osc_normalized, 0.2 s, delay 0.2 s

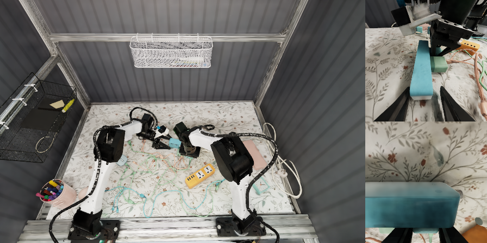R 349 -110 18, 20 -5 -98, -26 -97 0, 41. L 415 2 21, -27 -90 -34, -96 28 3, 58. Camera -124 -63 885, 63 -1 -78, -2 -100 0

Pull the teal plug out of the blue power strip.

[0.000, 0.000, 0.000, 0.000, 0.000, 0.000, 1.00, -0.005, -0.018, -0.008, 0.000, 0.000, 0.000, -0.17]
